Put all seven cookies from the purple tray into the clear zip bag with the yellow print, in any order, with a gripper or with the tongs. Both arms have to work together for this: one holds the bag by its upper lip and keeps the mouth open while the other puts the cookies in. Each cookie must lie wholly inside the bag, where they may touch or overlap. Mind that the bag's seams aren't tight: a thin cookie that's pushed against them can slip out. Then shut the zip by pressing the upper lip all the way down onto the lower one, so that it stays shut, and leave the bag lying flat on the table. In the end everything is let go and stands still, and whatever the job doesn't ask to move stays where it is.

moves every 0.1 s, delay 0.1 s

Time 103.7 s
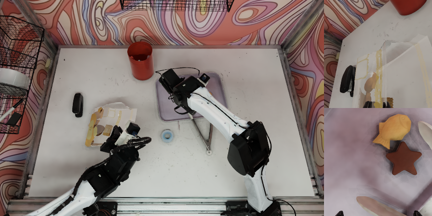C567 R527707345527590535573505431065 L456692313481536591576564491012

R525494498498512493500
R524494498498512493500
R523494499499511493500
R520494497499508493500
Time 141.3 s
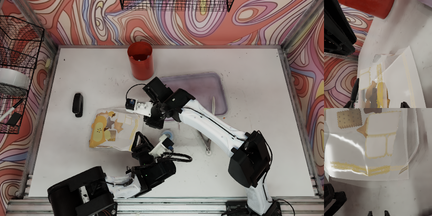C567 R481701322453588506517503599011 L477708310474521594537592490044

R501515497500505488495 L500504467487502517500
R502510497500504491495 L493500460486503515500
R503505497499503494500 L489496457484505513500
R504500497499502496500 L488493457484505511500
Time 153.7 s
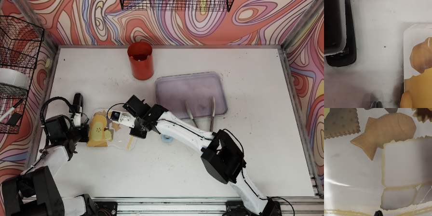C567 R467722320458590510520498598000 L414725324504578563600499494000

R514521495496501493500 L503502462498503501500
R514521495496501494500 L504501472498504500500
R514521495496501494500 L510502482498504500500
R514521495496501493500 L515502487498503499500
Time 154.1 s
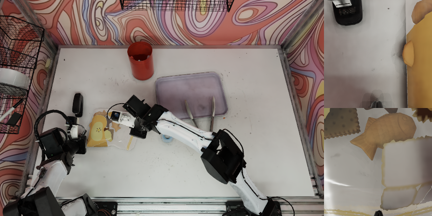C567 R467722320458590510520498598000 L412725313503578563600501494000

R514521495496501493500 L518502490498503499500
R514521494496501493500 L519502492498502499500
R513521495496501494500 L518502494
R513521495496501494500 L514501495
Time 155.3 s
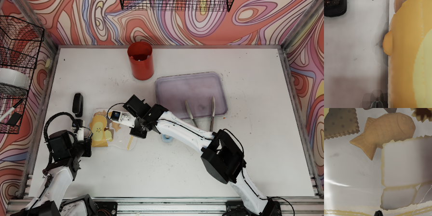C567 R467722320458590510520498598000 L417725311499579562600505495000

R514521494496501493500 L516501496499504495500
R514521495496501494500 L515501496499504495500
R513521495496501494500 L515501496499504495500
R514521494496501493500 L515501496499504495500
R513521494496501493500 L505498497499504495500
R513521494496501493500 L495495498499504495500
R514521495496501494500 L492480499499504495500
R514521495496501494500 L490466501499504498500
R514521495496501493500 L495468503501504500500
R513521494496501493500 L496454510506505501500
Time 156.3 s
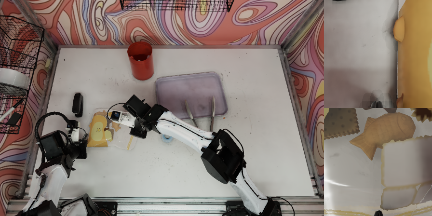C567 R467722320458590510520498598000 L415725308504583556600498496000

R513521494496501493500 L496445514508505502500
R513521494496501494500 L493435516509504502500
R513521495496501494500 L495444518510504503500
R515506495496501494500 L498462513509504502500
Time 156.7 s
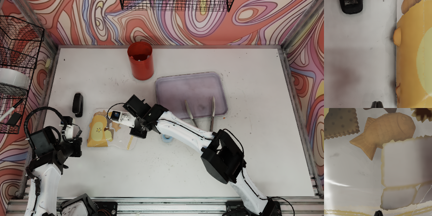C567 R467722320458590510520498598000 L413713308505584555600498495000

R516491494496501493500 L502477510507504502500
R515480494496501494500 L501479511508503502500
R521468496497501495500 L499476515510503503500
R522459500 L498475517511503504500
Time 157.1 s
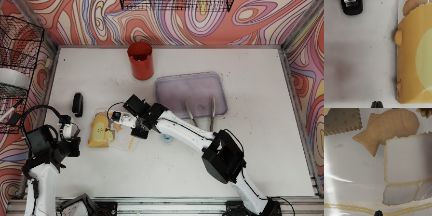C567 R469721319462592508520500598000 L413712306506585553600496494000

R523452503 L497476516510503504500
R516451506502501502500 L497480514509502503500
R513449506504500504500 L498488510506501502500
R511453504504499504500 L499495506503501501500
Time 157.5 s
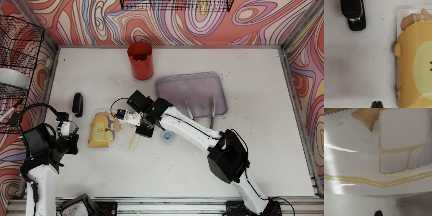C567 R475716319467594505523503597000 L413706309505581559600499492000

R513459502503499504500 L499498503
R513462503503499504500
R511465504503499504500
R510468502502499503500
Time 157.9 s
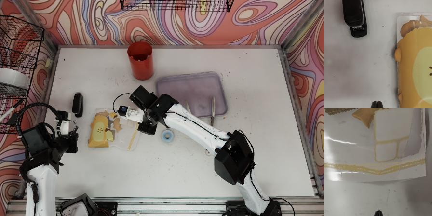C567 R478710319467594506523502597000 L412705310505579561600500492000

R509470500502499503500 L500502499
R508469500502499504500 L500502499
R507466502503499505500
R506466502503499505500
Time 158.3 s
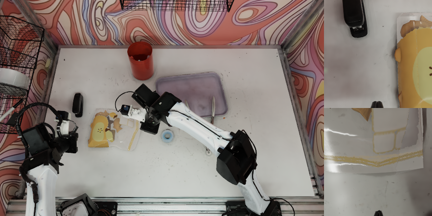C567 R481708319468595505523503597000 L412705311505579561600500491000

R504469502503499505500
R502472501503499505500
R501473501503498505500
R500473501503498505500
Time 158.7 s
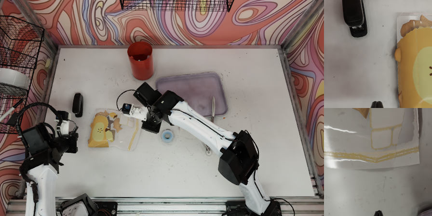C567 R482707320468595505523502597000 L412705311505580560600500491000

R500473501503499505500
R500473501503499506500
R499475502503499506500
R499482502502499504500
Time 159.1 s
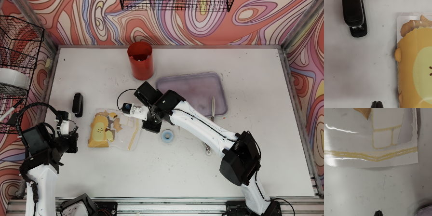C567 R482703319466594506522502597000 L412705311505580560600500491000

R499494501
R499504500
R500508498
R500508499
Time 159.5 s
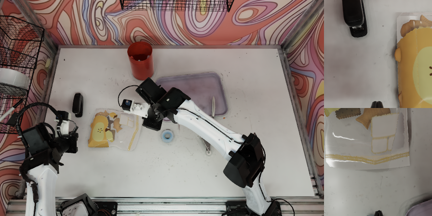C567 R482698320463592508521500598000 L412705311505580560600500491000

R500507499
R500507499
R500507499
R500507500
R500506500
R500506500
R500506500
R500503500
hold
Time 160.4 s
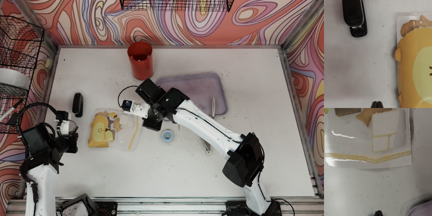C567 R482700320464593507521501598000 L412705311505580560600500491000

hold
hold
R490511501 L502509500
R481522501 L503518501
R476527503 L503522501
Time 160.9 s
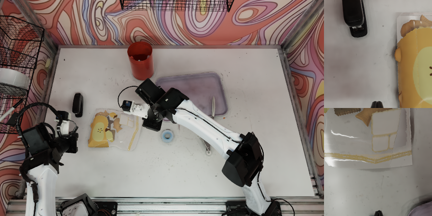C567 R482701320464593507521501598000 L412706310505580560600500491000

R470530501 L504525502
R467527501503501502500 L502522505
R473515503504502503500 L500515506503498501500
R479513505504502503500 L499513506503498501500
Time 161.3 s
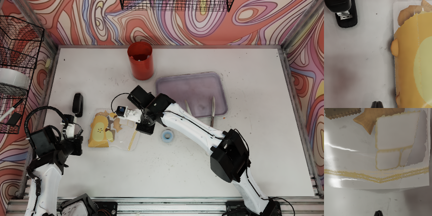C567 R475713319466594504520503598000 L415714310507581558599499489000

R484512507504502503500 L498511506503497502500
R487516508504502503500 L499513505502498501500
R490522506503502502500 L500514503
R493527503502502501500 L500513503501498501500
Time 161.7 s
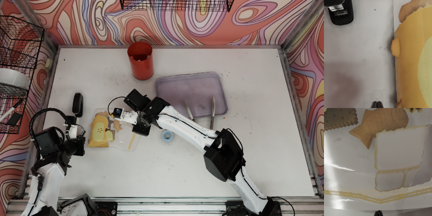C567 R471718321464593505521502598000 L415719310507580559599499489000

R496531501 L501512503502498501500
R496523500 L501512503502498501500
R499520498 L501512502501497501500
R502518496500501497500 L504508502501497501500
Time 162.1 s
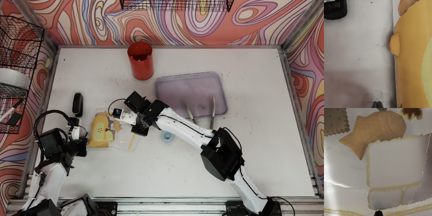C567 R469722322461592508521501598000 L416722311507580559599499489000

R504518495499501496500 L507504502501497501500
R504518495499501496500 L508502501501497501500
R505518494499501496500 L509500500501497501500
R505517494499501495500 L509499499502496501500
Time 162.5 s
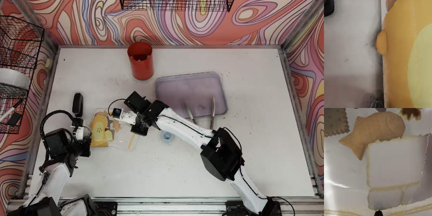C567 R468722322460591508521500598000 L419724311508580559599499489000

R506517494499501495500 L513499499502497500500
R505517494499501495500 L513500498
R505517494498501496500 L512501499500500496500
R505517493498501496500 L512501499500501495500
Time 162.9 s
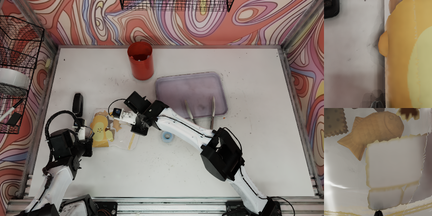C567 R468722323460591509522499598000 L419724311501580560600505493000

R505517493498501496500 L512501499500501495500
R505517493498501496500 L499501503500501495500
R505517493498501496500 L487500507500502495500
R505517493498501496500 L487500522501502495500
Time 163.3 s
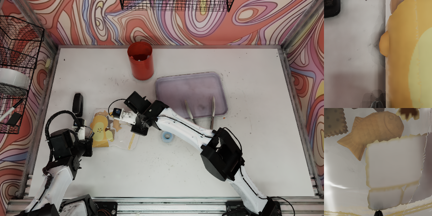C567 R468722323460591510522499598000 L418724311502580560600503493000

R505517493498500495500 L491497536502502498500
R506517492497500495500 L496497541
R506517492497500495500 L497497538
R507517492497500495500 L495497529
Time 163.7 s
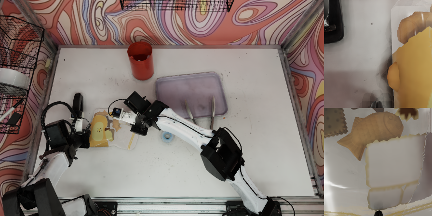C567 R468722323460591510522499598000 L417725320507580559600498490000

R506517492497500495500 L498498520501498502500
R506517492497500495500 L502498514501497503500
R506517492497500495500 L505498509501497503500
R506517492497500495500 L505498507501496503500
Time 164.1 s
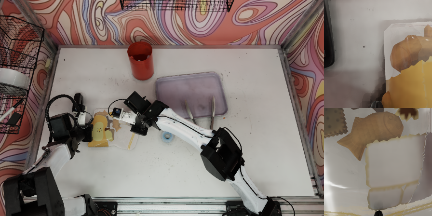C567 R468722323460591510522499598000 L419725325508580559599498488000

R506517492497500495500 L504498505501496502500
R506517492497500495500 L504498503
R506517492497500495500 L507499502
R506517492497500495500 L511499501
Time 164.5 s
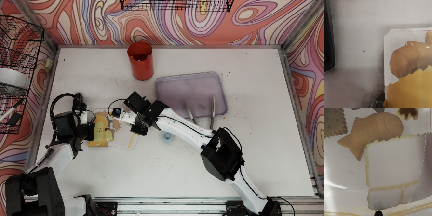C567 R468722323460591510522499598000 L419725326504580560600502491000

R506517492497500495500 L514499500
R506517492497500495500 L516499500501501497500
R506517492497500495500 L516500498500502496500
R506517492497500495500 L515502497499502496500
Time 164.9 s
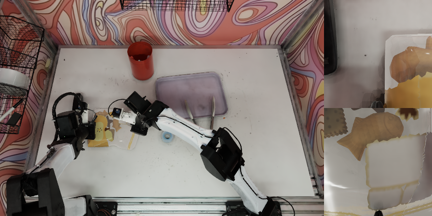C567 R468722323460591510522499598000 L420724327500579561600504494000

R506517492497500495500 L514503496499503495500
R506517492497500495500 L514503496499503495500
R506517492497500495500 L514503496499503495500
R506517492497500495500 L514503496499503495500
R506517492497500495500 L514503496499503495500
R506517492497500495500 L514503496499503495500
R506517492497500495500 L514503496499503495500
R506517492497500495500 L514503496499503495500
R506517492497500495500 L515503496499503495500
R506517492497500495500 L514503496499504495500
R506517492497500495500 L502501497499504496500
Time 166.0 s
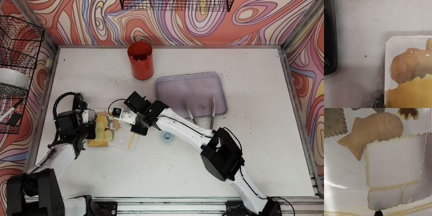C567 R468722323460591510522499598000 L420724328499579561600504495000

R506517492497500495500 L491499498499504496500
R506517492497500495500 L485491491499504496500
R506517492497500495500 L480483485499503498500
R506517492497500495500 L483468476
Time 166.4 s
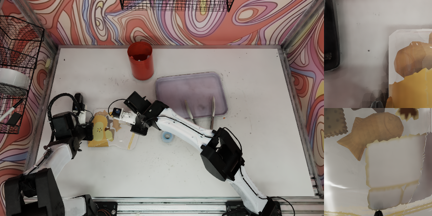C567 R468722323460591510522499598000 L418724325504580559600499493000

R506517492497500495500 L487456469502502501500
R506517492497500495500 L490452462
R506517492497500495500 L491456457
R506517492497500495500 L495475467496502500500
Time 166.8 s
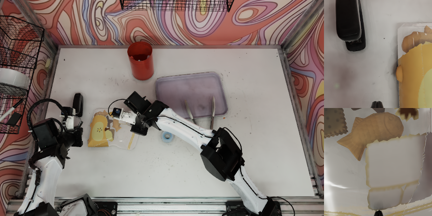C567 R468722323460591510522499598000 L413712318504577563600500493000

R506517492497500495500 L500491479495503500500
R506517492497500495500 L503502489494503499500
R506517492497500495500 L501502494496502500500
R506517492497500495500 L498499498
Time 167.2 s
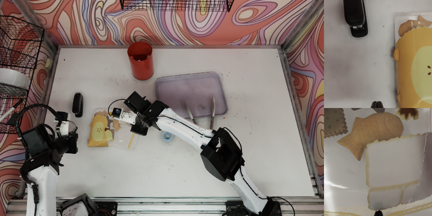C567 R468722323460591510522499598000 L412706310506579561600499492000

R506517492497500495500 L496497500
R506517492497500495500 L496496502
R506517492497500495500 L497497502
R506517492497500495500 L497498501
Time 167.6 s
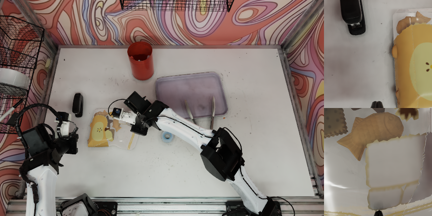C567 R468722323460591510522499598000 L413706310506580560600499491000

R506517492497500495500 L498500500
R506517492497500495500 L498500500
R506517492497500495500
R506517492497500495500
R506517492497500495500 L500510511500499497500
R506517492497500495500 L502521521500499493500
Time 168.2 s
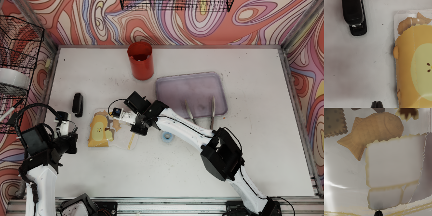C567 R468722323460591510522499598000 L412706310506580560600500491000

R506517492497500495500 L503528530501499490500
R506517492497500495500 L506527535504499488500
R506517492497500495500 L508522538507499488500
R506517492497500495500 L510518536507499487500
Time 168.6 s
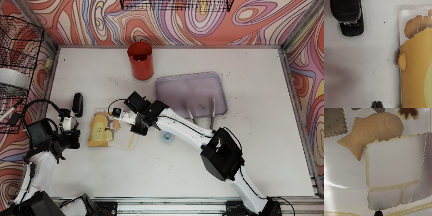C567 R468722323460591510522499598000 L412717316513582556599490493000

R506517492497500495500 L512516532507499486500
R506517492497500495500 L514508526507499487500
R506517492497500495500 L516503521507500489500
R506517492497500495500 L519498515506500493500
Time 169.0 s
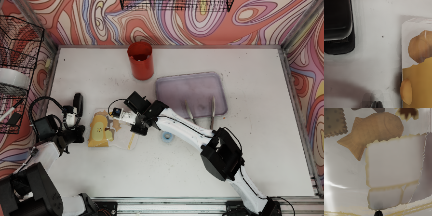C567 R468722323460591510522499598000 L414724323522579558597478494000

R506517492497500495500 L520497509505500495500
R506517492497500495500 L520498504503500496500
R506517492497500495500 L518501499501499497500
R506517492497500495500 L517502496
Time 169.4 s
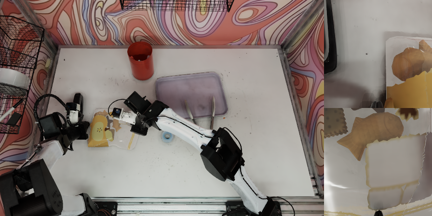C567 R468722323460591510522499598000 L419723327525575561596474492000

R506517492497500495500 L515501496
R506517492497500495500 L514500496
R506517492497500495500 L517501495
R506517492497500495500 L518502494500501497500
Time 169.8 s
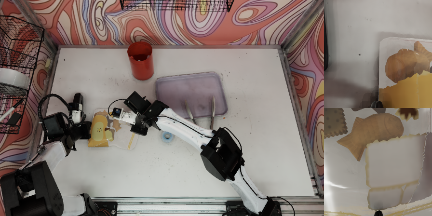C567 R468722323460591510522499598000 L420723327523575562597476494000

R506517492497500495500 L517502494500502496500
R506517492497500495500 L517502493499503495500
R506517492497500495500 L517503493499503495500
R506517492497500495500 L517503493499503495500
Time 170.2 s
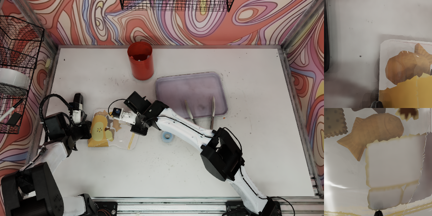C567 R468722323460591510522499598000 L420723327521575562597477495000

R506517492497500495500 L517503493499503495500
R506517492497500495500 L517503493499503495500
R506517492497500495500 L516503493498504495500
R506517492497500495500 L516503493498504495500
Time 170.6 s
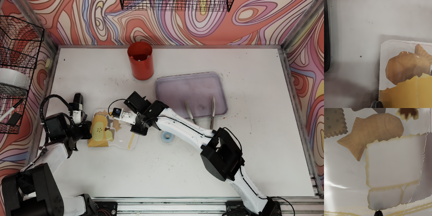C567 R468722323460591510522499598000 L420723328520575563597477496000

R506517492497500495500 L517503493498504495500
R506517492497500495500 L517503493498504495500
R506517492497500495500 L516503493498504495500
R506517492497500495500 L516503493498504494500
R506517492497500495500 L516503493498504494500
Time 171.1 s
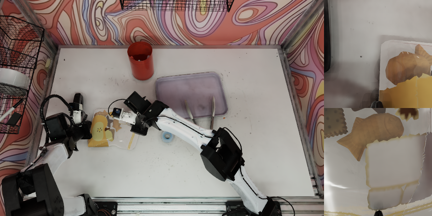C567 R468722323460591510522499598000 L420723328519575564597478496000

R505520492497500495500 L517503493498504494500
R505523492497500495500 L517503493498505494500
R504526492497500495500 L520504492498505494500
R503529492497500495500 L523505490498505494500
R503529492497500495500 L525506489498505494500
R503528492497500495500 L528507488497505494500
R503528492497500495500 L529508487496506493500
R503528492497500495500 L532509486496506492500
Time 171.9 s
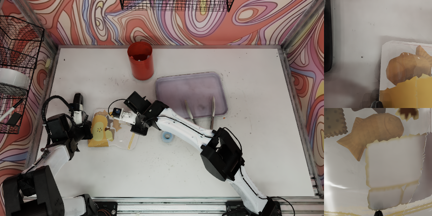C567 R468722323460591510522499598000 L420723328516574565598481498000

R503528492497500495500 L534510485495507491500
R503528492497500495500 L535510484495508490500
R503529492497500495500 L535510484494509489500
R503528492497500495500 L536510484494509488500
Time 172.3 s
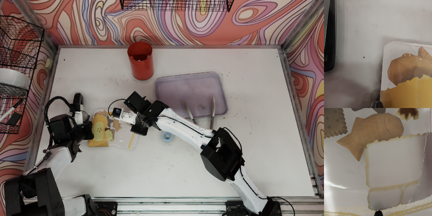C567 R468722323460591510522499598000 L420723328512573567599484500000

R503528492497500495500 L536510484494510488500
R503528492497500495500 L535510484494510488500
R503528492497500495500 L535511484494511487500
R503528492497500495500 L535511484494511487500
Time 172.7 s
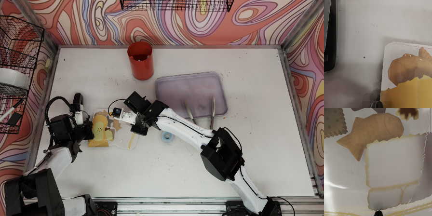C567 R468722323460591510522499598000 L420722328511573567599484501000

R503528492497500495500 L536510484494511487500
R503528492497500495500 L536511484494511487500
R503528491497500495500 L536511484494511487500
R503528492497500495500 L536510484494511487500
R503528492497500495500 L535510484494511488500
R503528492497500495500 L535511484494511488500
R504521492497500495500 L521508487494511487500
R505514492497500495500 L507506490494511488500
R505514492497500495500 L506505491494511488500
R505507492497500495500 L494499491494509494500
R506500492497500496500 L481492490496506502500
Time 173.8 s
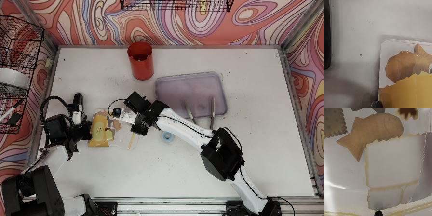C567 R468722323460591510522499598000 L421722327521574564597477496000

R506486492498500496500 L477479479497504511500
R507474493498500496500 L475467469498502519500
R515458495499500497500 L480455458499502522500
R522445499 L482456450497501523500
